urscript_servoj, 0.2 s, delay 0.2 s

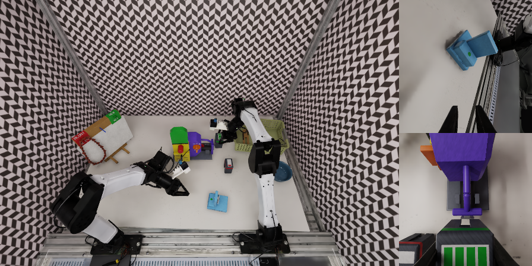R joints 8 138 136 -84 -32 -82, 461 -151 131, -3 52 -85, 100 2 -2, 54. L joints -34 91 47 -23 52 1, 186 23 92, -25 -79 -57, -61 -33 72, 20. Camera -111 -40 878, 63 0 -78, -1 -100 0
servoj([0.1380, 2.4026, 2.3798, -1.4721, -0.5513, -1.4284]) # right
rq_move(109) # right
servoj([-0.5886, 1.5907, 0.8222, -0.4051, 0.9008, 0.0228]) # left
rq_move(202) # left

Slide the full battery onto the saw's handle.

servoj([0.1435, 2.3941, 2.3529, -1.4485, -0.5515, -1.4157]) # right
rq_move(137) # right
rq_move(201) # left
